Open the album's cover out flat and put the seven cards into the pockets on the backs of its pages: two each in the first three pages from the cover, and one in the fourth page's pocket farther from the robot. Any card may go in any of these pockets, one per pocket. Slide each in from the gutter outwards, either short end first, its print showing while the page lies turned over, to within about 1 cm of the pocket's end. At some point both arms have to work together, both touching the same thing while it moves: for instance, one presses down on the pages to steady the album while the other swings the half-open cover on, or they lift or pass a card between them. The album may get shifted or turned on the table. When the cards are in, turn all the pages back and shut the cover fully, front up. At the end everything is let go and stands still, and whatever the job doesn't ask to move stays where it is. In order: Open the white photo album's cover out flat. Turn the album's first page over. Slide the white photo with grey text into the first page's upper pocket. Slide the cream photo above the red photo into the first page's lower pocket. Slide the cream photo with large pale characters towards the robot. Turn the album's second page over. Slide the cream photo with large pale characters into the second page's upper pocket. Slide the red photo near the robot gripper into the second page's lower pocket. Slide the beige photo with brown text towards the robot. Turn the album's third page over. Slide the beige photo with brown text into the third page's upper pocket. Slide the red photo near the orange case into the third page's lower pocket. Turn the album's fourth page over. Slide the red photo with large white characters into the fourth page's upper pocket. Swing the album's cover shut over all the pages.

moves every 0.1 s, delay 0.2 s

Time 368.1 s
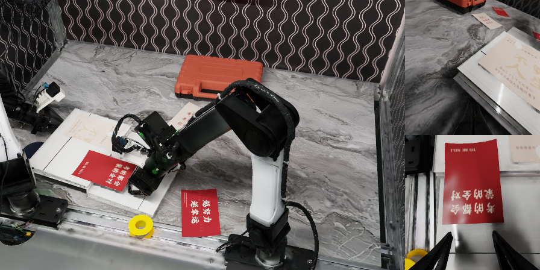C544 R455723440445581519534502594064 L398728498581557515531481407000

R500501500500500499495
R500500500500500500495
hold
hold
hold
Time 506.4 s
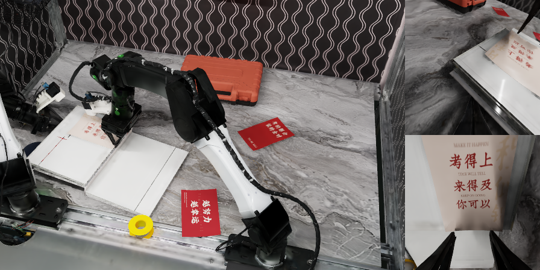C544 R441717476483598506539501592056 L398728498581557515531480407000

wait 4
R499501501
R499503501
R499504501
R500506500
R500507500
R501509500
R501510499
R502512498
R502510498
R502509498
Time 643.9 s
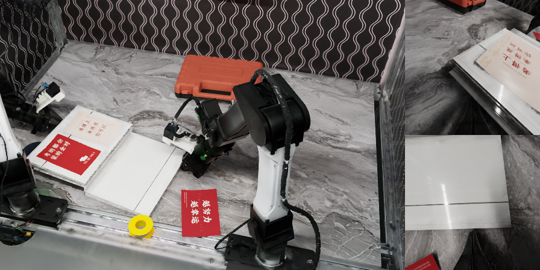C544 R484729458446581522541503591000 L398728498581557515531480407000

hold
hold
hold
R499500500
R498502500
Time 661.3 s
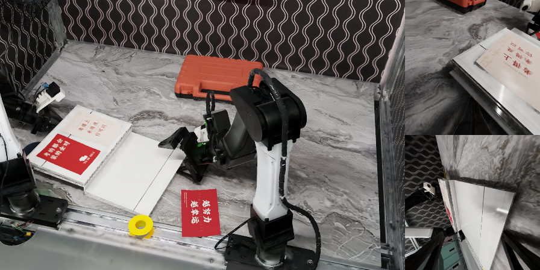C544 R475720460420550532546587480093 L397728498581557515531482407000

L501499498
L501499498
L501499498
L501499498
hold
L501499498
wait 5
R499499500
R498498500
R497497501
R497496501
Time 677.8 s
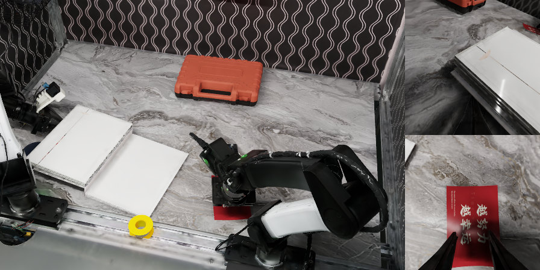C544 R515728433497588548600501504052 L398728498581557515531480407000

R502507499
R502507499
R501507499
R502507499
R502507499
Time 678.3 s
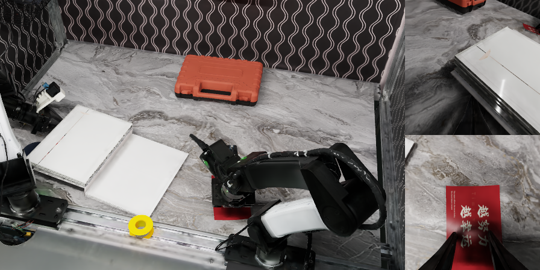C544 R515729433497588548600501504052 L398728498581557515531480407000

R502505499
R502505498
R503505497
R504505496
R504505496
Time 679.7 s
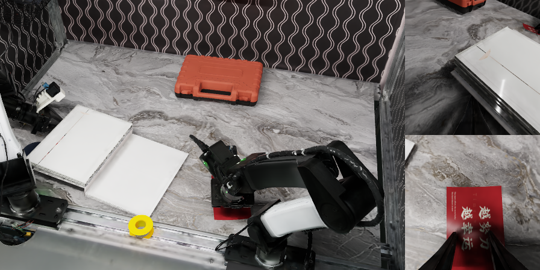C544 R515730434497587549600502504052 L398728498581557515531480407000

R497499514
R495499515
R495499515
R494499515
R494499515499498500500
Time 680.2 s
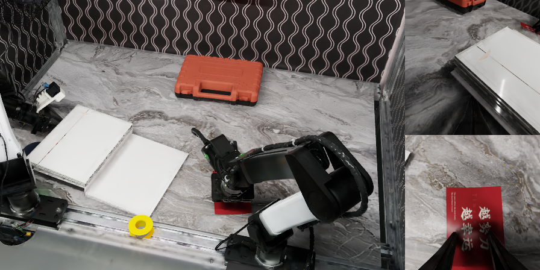C544 R515730439498587549600501502051 L398728498581557515531480407000

R494499515
R495499515
R497500510
R498501507
R498500507
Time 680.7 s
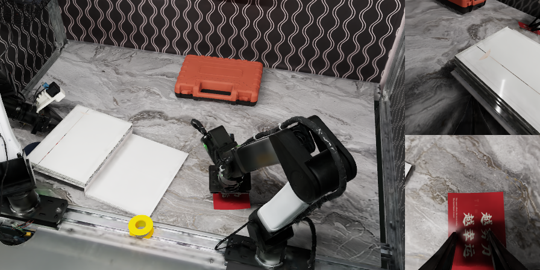C544 R514730445499588548600500502051 L398728498581557515531480407000

R498500508
R498501508
R498500508
R498500509
R498500506
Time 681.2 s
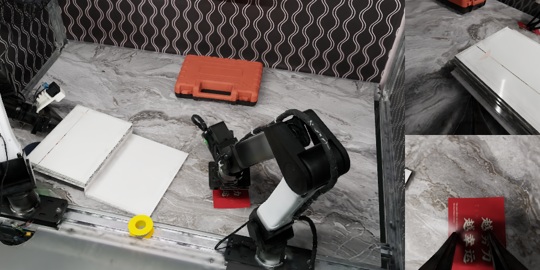C544 R514730448498588548600500503051 L398728498581557515531480407000

R498500504
R498501502
R498500502
hold
R500500500500500500500
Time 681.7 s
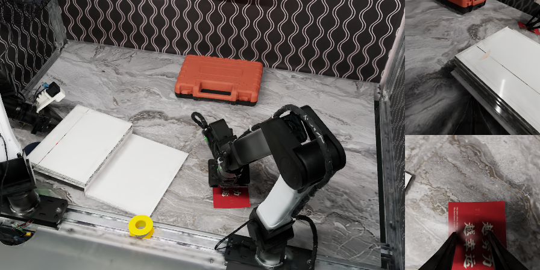C544 R514730449498588548600500503051 L398728498581557515531480407000

hold
hold
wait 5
R500497500500500500540
R500495499500500500540
R500486498500500500524
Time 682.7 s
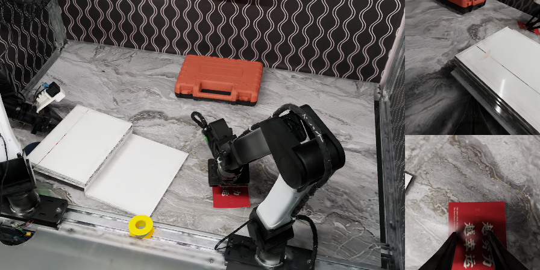C544 R513730449498588548600500503069 L398728498581557515531480407000

R499477497
R500475489501501502500
R502476482501502503500
R506486469499502503500
R509495464497503503500
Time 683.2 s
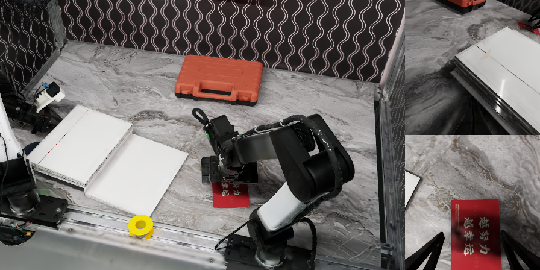C544 R514723447497587549600502503092 L398728498581557515531480407000

R510504468495503501500
R510506472495503501500
R507505476496503501500
R506504477497502501500
R504502481498502501500
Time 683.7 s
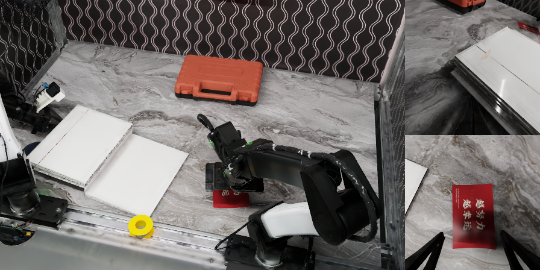C544 R517722436494587548600506502092 L398728498581557515531480407000

R505502487498503500500
R504504489499503499500
R504504491
R504505490
R505503492
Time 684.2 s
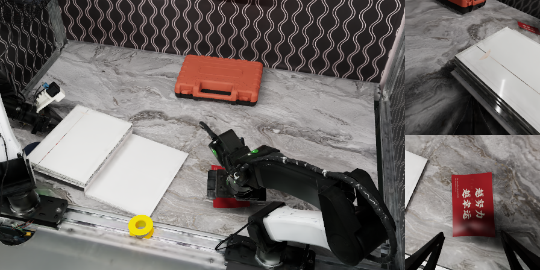C544 R516722431492588547600508502092 L398728498581557515531480407000

R505503493
R505502496501503499500
R505501498501503499500
R505499500501502499500
R504499501
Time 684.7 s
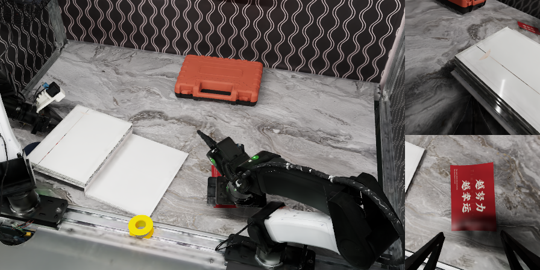C544 R517724428492588546600509501092 L398728498581557515531480407000

R504499501
R503499501
R503499501
R503499501
R502500501
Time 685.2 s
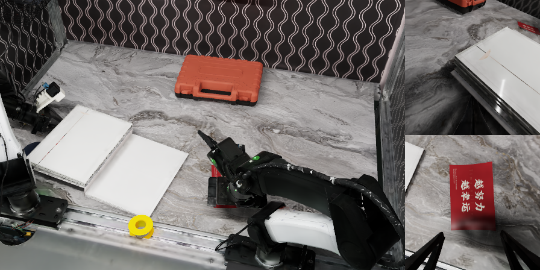C544 R517724428492588547600508501092 L398728498581557515531480407000

hold
hold
hold
hold
hold
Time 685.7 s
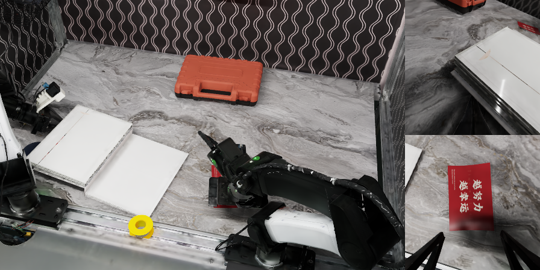C544 R518724428493588547600507500092 L398728498581557515531480407000

R500502501
R500505501
R500508501
R499508501
R498507502
R497507503
R497507503
R497507503
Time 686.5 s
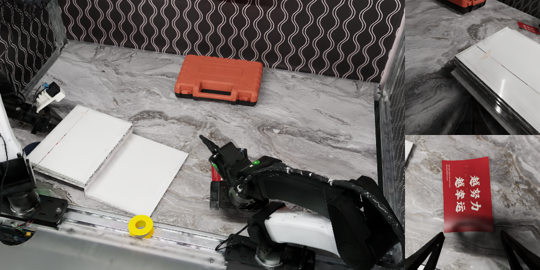C544 R519727428494588547600507499093 L398728498581557515531480407000

R497505503
R497503503
R497502503
R496503502
R496504502
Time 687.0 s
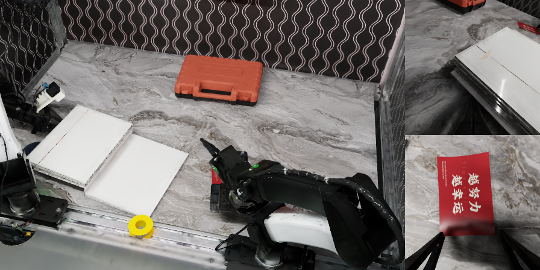C544 R519729428494588547600507499093 L398728498581557515531480407000

R497504501
R497506500
R500500500500500500500
R500500500
hold
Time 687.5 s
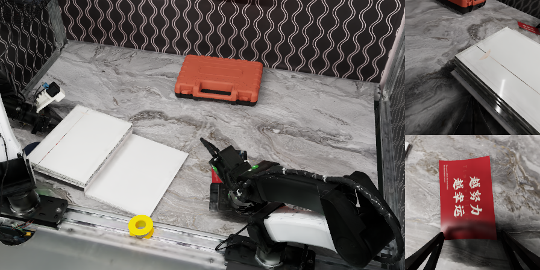C544 R518730429494587549600508499093 L398728498581557515531480407000

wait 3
R496500496
R493500494497498500500
R492500495497498500500
R491500496
R490499497498501502500
R489499497499502502500
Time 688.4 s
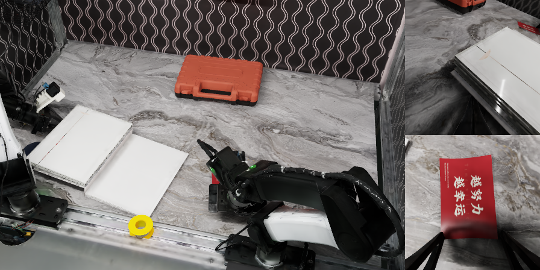C544 R518730429495587548600505500093 L398728498581557515531480407000

R488499498499503503500
R489499499499504503500
R489499500499505503500
R489499500499504503500
R489499500499504503500
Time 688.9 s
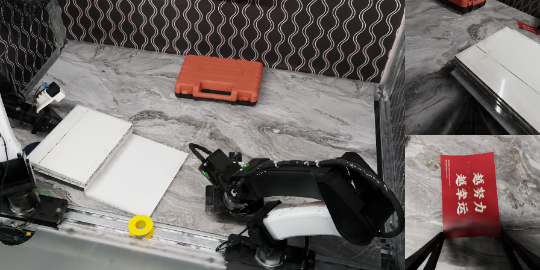C544 R516730428499588548600502498093 L398728498581557515531480407000

R489499500499503502500
R490500500499503501500
R490500500
R491500500500503501500
R492501499500503500500
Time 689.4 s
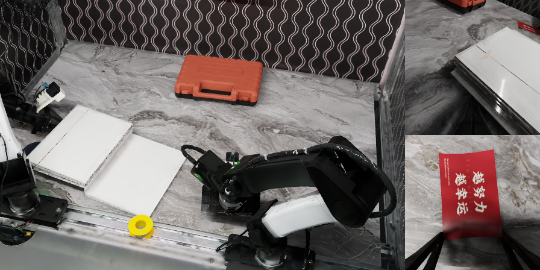C544 R515730428503588547600500494093 L398728498581557515531480407000

R493502499
R495503499499502499500
R497503499
R498504498
R499504497
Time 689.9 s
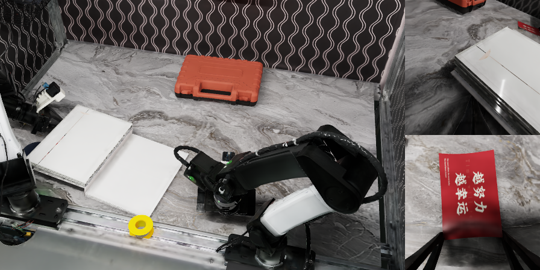C544 R512730429504588548600500491093 L398728498581557515531480407000

R500503496
R500504496
R500504496
R500504496
R500503496
R500503496
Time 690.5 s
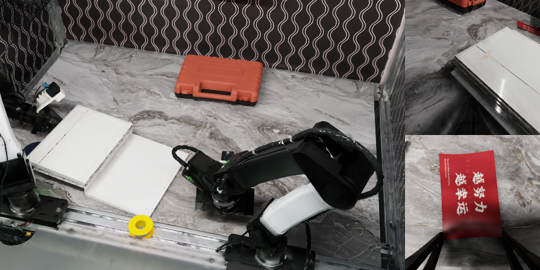C544 R512730429504587549600500490093 L398728498581557515531480407000

R500503496
R500503496498500499495
R500503496498500499495
R501503496498499499495
R501503496498499499495
R501503496498499499495
R501503496498499499508
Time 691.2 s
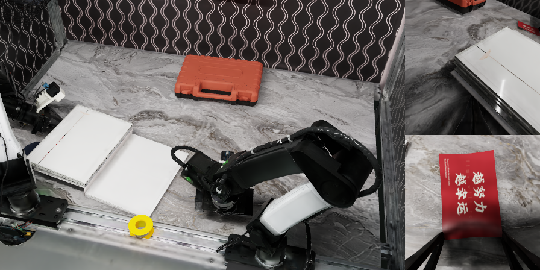C544 R512730429505587549599500490092 L398728498581557515531480407000

R501503496
R501503496
R501503496
R502503496
R502503496
R501503496
R501503496
R502503496498499499514
R501503496
R502503496
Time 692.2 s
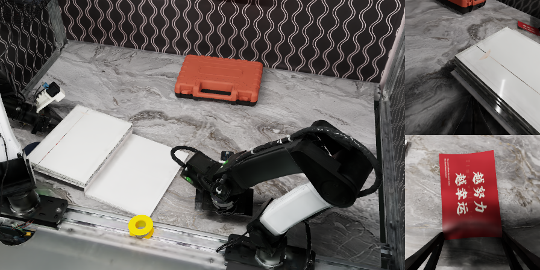C544 R512730429505587549599500490092 L398728498581557515531480407000

R502503496
R502503496
R502503496
R502503496
R502503497
R502503497498498499500
R502503498498498499500
R502503499498498499500
R502503500498497499500
R502503500498496499500
R502502500498497499500
R502502500498497500500
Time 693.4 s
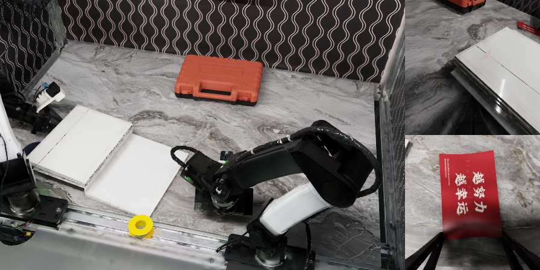C544 R511730430504587549600500491093 L398728498581557515531480407000

R502503500498497500500
R502503500499497500500
R503503500
R502502500
R503503499
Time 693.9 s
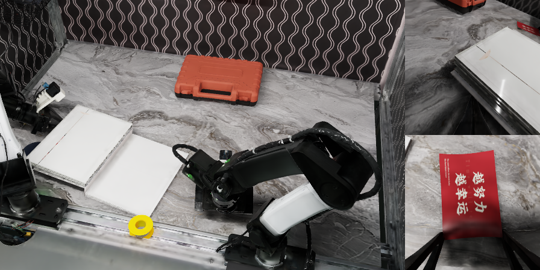C544 R511730430502588548600500494093 L398728498581557515531480407000

R503503499
R503503499
R503503499
R503503499
R503503499
R503503499499500499495
R503503499499500500495
R503502499499500500495
R503502499499500500495
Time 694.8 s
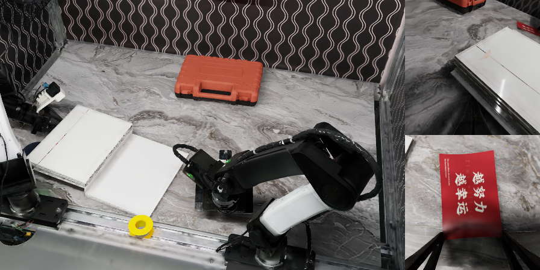C544 R511730430502587548600500495092 L398728498581557515531480407000

R503503499499500500495
R503503499499500499509
R503503499
R503502499
R503502499
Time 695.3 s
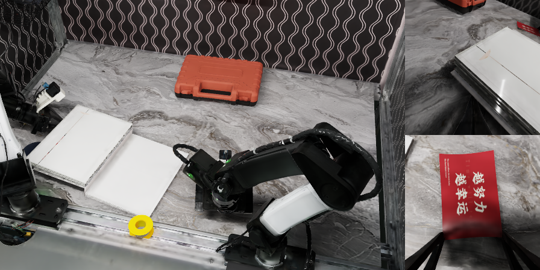C544 R511730430502588548600500495092 L398728498581557515531480407000

R503502499
R503502499
R503502499
R503502499
R502502499
R501501499500500500500
R500499499501500500500
R500498500
R501496500502500500500
R501495501503500499500
R502492501503500499500
R503490502503501499500
R503487503504501499500
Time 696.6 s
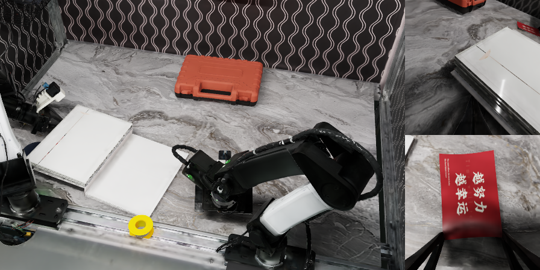C544 R511730429502587549600500496092 L398728498581557515531480407000

R501484506505501500500
R498485508505501501500
R497485510506502501500
R495486511506502502500
R495486512507502502500
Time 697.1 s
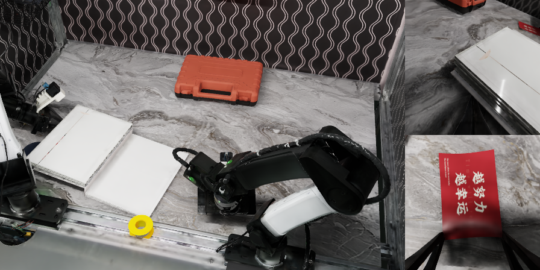C544 R513730427504588547600497497092 L398728498581557515531480407000

R494486512507502503500
R494486512507502503500
R494487511506502503500
R496490509505502502500
R498495505503501501500
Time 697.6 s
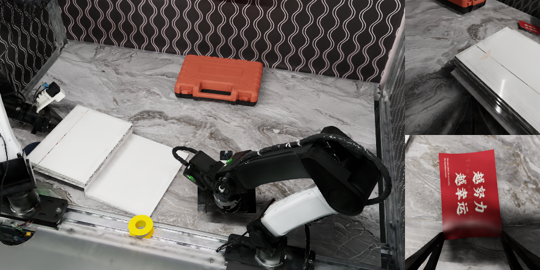C544 R512728429504587549600498496092 L398728498581557515531480407000

R500498503
hold
hold
hold
hold
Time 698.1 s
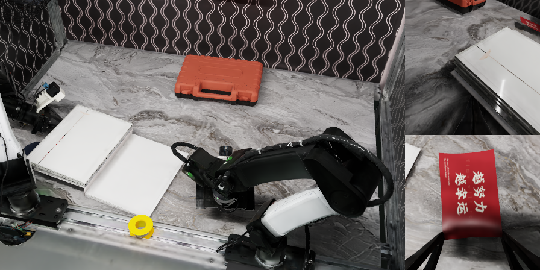C544 R512726430504586551600498495092 L398728498581557515531480407000

hold
hold
hold
hold
R496498504500494500500
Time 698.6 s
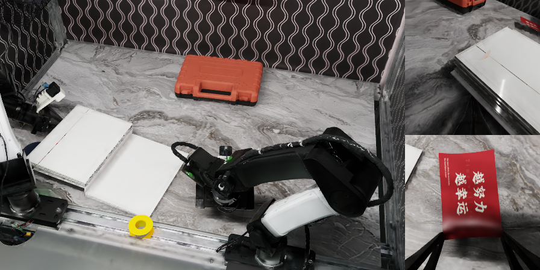C544 R512726430503586552600499495092 L398728498581557515531480407000

R493496510500488500500
R488493515499481500500
R484492517499475500500
R479491518499471500500
R475490519499468501500
R473490520499467502500
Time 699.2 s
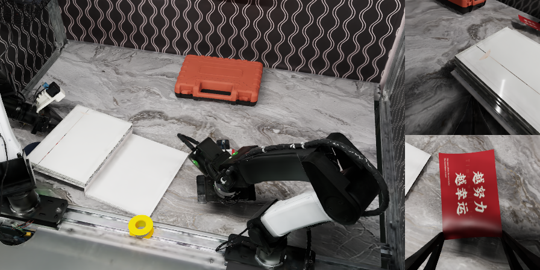C544 R511724436497586552599497511092 L398728498581557515531480407000

R473491520499467502500
R473492519500466502500
R472493518500466502500
R472492519501466503500
R472492520501467504500
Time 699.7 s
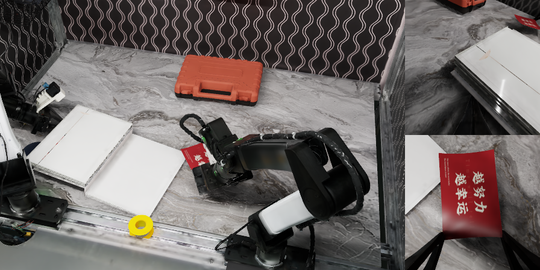C544 R506722444482587546591496542092 L398728498581557515531480407000

R473493519501467504500
R473493519500467504500
R473495518500467504500
R474496517500467505500
R475498514500467505500
